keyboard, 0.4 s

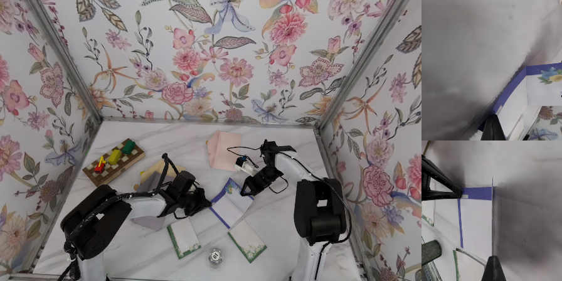R 135 800 376, -57 80 -16, 62 55 56, 1. L 0 847 350, 70 69 17, 66 -72 21, 0. Camera 861, 1 78 62, 100 -1 0

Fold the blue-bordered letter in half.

R> w1 x1 L> a1 f1 w1
